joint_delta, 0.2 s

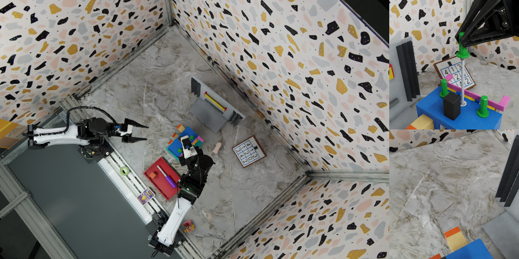R joints 22 91 95 -42 -42 -26, 345 -47 340, 31 83 -46, 94 -35 -1, 10. L joints -34 45 41 0 13 0, 236 98 334, 68 -73 -6, -73 -69 0, 47. Camera 289 -169 1508, 10 12 -99, 76 -65 0

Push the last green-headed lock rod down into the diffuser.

R500492477521501497490 L500500500500500500501
